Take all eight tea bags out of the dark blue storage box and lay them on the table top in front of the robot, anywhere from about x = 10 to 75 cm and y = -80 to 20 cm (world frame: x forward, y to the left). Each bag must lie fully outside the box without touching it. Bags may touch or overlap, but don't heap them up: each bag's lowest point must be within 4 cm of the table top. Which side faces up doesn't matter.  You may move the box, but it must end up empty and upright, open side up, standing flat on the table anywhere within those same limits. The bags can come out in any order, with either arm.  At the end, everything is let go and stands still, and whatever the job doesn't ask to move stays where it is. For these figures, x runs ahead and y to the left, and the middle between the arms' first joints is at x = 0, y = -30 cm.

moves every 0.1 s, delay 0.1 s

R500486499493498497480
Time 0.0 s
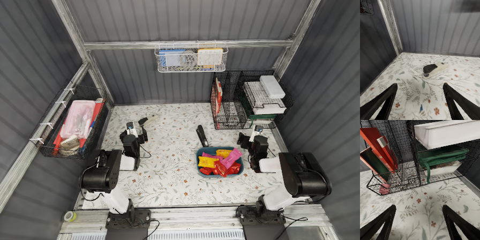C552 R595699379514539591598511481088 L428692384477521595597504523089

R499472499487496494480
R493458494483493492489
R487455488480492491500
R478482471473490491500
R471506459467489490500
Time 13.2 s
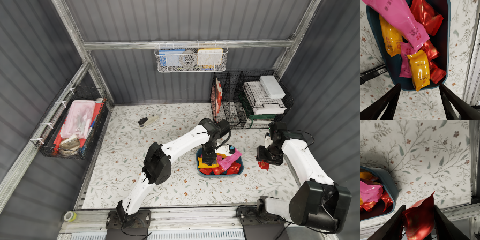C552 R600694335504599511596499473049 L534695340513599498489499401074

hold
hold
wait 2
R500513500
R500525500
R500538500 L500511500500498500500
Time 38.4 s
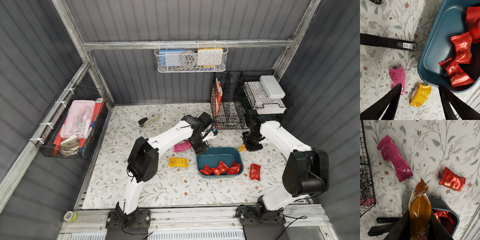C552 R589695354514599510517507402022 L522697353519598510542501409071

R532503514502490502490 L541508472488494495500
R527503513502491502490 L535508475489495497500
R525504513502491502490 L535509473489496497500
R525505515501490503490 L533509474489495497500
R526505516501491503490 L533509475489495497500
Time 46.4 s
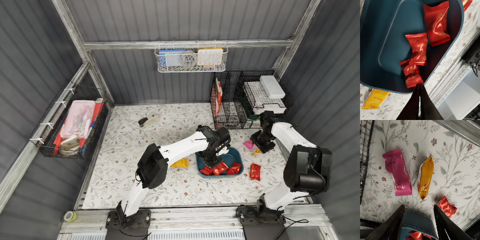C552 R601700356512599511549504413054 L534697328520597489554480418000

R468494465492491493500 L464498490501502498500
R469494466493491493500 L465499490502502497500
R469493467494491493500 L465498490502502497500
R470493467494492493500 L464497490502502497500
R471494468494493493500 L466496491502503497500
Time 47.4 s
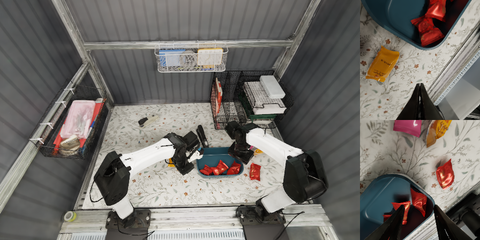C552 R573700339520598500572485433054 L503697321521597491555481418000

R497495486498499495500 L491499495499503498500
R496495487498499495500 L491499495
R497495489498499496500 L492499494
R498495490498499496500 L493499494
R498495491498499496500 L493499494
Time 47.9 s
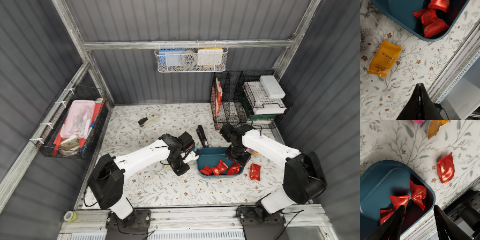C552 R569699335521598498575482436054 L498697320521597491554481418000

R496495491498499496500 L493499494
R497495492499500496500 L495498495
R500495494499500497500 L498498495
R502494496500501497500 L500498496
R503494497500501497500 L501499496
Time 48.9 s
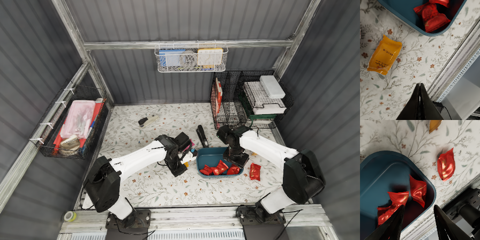C552 R567700333523597497575481437054 L496697319522597491553481417000

R503495497 L500499497
R503495497 L499500497
R503495497 L499500498
R503495498 L498500498
R503495499 L498500498
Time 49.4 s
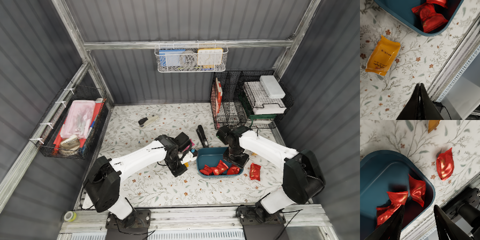C552 R568699333524597497575480437054 L496697319523597490552480417000

R502497500 L498500498
R501498500 L499500498
L499500498
hold
hold
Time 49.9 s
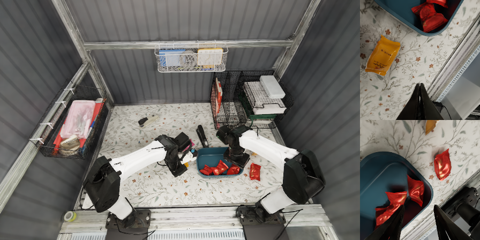C552 R568698332525597496574478437054 L496697319522597490552480417000

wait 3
R488502501500502502508
R476504502500504504508
R466507502500505505500
R462511501499507506500
R467511500499508506500
R472509501500508507500
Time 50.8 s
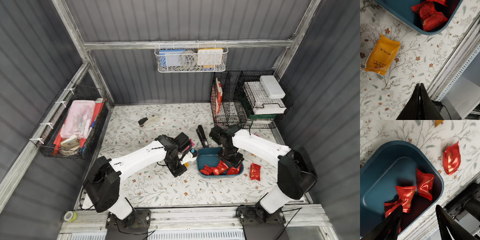C552 R558700333523597497573481434061 L496697318522597490552479417000

R478510501500507506500
R480513501499507506500
R485518501499506506500
R489521501499505506500
R492523500499504505500
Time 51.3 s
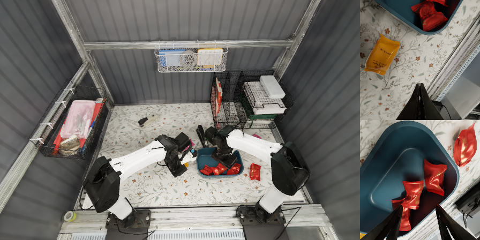C552 R552703335517598497569486429061 L496697318522597490552479417000

R496526498498504504500
R497528498498503503500
R498528498498503503500
R498527498498502503500
R498527498498502502500
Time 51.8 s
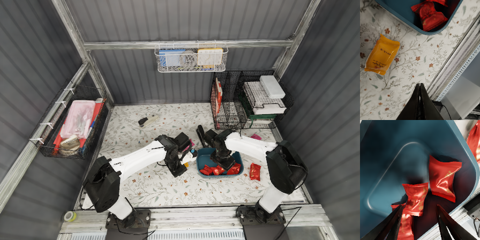C552 R552710334516599497568487428061 L496697318522597490552479417000

R498527498
R499527498
R499527498
R499526498
R499520498
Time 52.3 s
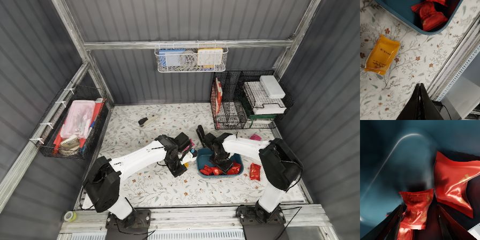C552 R551716334516599496568487428061 L496697318522597490552479417000

R500514497
R500510497499501502460
R501509496498501502460
R502509495498501501460
R502508495497501501460
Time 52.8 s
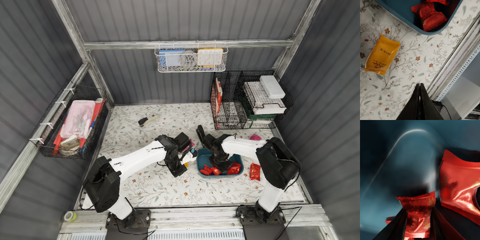C552 R551719335515599497568488427041 L496697318522597490552479417000

R502508495497501501460
R502508495497501501460
R502498495
R501487495
R502473495497500501490
R501460496498499502490
R501456496499499503490
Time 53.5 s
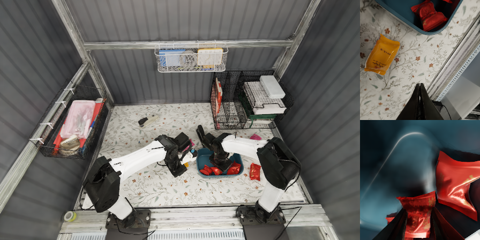C552 R551715335516599496568486428041 L496697318522597490552479417000

R510456493498497502490
R520459491497496501490
R526462490496495500490
R535471491496494500490
R541480491497493500490
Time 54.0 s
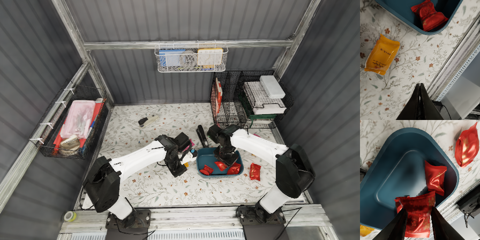C552 R555699335514599498569489429041 L496697318522597490552479417000

R546488491497493500490
R549496489497492499490
R549501489497491499490
R548504491497490499490
R547504492498489500490
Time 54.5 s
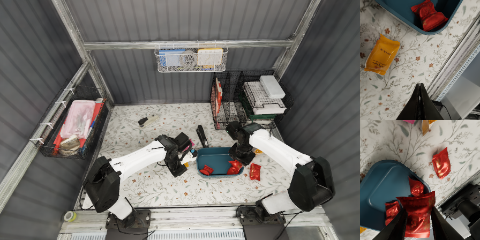C552 R573694333514599497571488431041 L496697318522597490552479417000

R546504494499489500490
R545504494499488500490
R544505497500488501490
R544505498501488501490
R544506498501488501490
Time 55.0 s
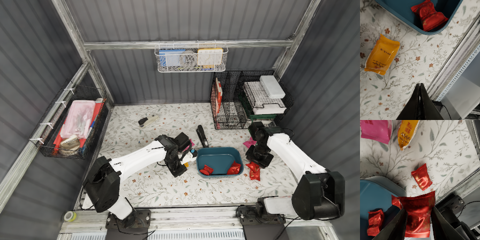C552 R594695330514599495575486435040 L496697318522597490552479417000

R543505499502487501490 L511500505500497502540
R543505500502487501490 L522501509500495505540
R541505500502487500490 L530501514500493507540
R535505501502487500490 L537504519501491509527
R529506501502488500490 L537506520500488510519
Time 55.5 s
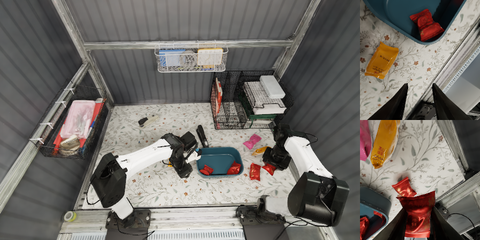C552 R610695328514599496578486439040 L503696320520597490555480419053

R526506502501489501490 L538506520501487511506
R517506503501491501490 L537506520501487512500
R508506504501493501490 L533506517501487512500
R502504506502495501490 L526507515500488512500
R501504506502497501490 L518508512500490511500
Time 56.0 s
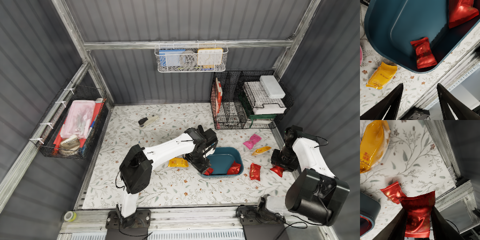C552 R618695327514599496583486445040 L522697327512599493566487426065

R501504505502498501490 L509508508500492510500
R501504506503498501490 L506508506500494509500
R501504506503498501490 L505507505500495509500
R501504505502498501490 L508508506501495508500
R500504505502498501490 L507509505501496507500
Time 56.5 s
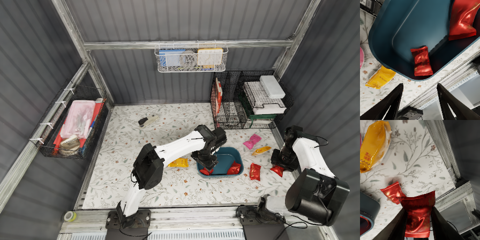C552 R618695327515599496583486446040 L527697330508600494572490431065

R500504505502498501490 L505510504500496507500
R500504505 L505509505500497507500
R501504504 L506509506501497507500
R501504504 L504510505501497507500
R501504504 L500510503500498506500
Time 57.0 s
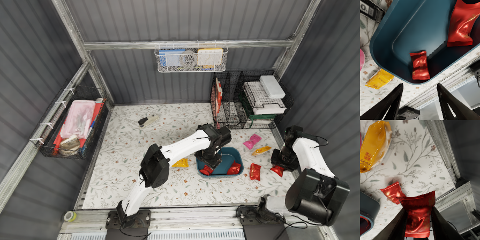C552 R618695327515599496583486446040 L530697331505600494574492433065

R500504505 L498510502500499506500
R500504505 L498509502500499505500
R500504505 L499510503501499504500
R501504504 L499510503501499504500
R501504504 L499510503501499504500
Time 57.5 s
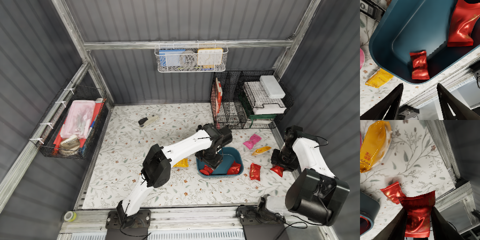C552 R618695327515599497583486447040 L530697331504600494575493434065

R500504503 L499510503501499504500
R499504503 L499511503501499504500
R499504503 L499510503501500504500
R499504502 L499510503501500504500
R498504501 L500509502501500503500
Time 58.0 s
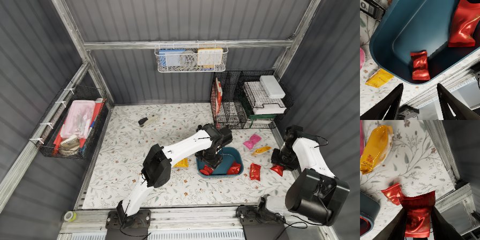C552 R618695328515599498584486447040 L530697331503600494575494434065

R498504501 L500508502500500503500
R498504500 L500507502
R498504501 L500507502
R498504500 L500507502
R498504501 L500506502
R498504500 L500506502
R498504501 L500506502
R498504500 L500506502
R498504501 L500506502
R498504501 L500506502
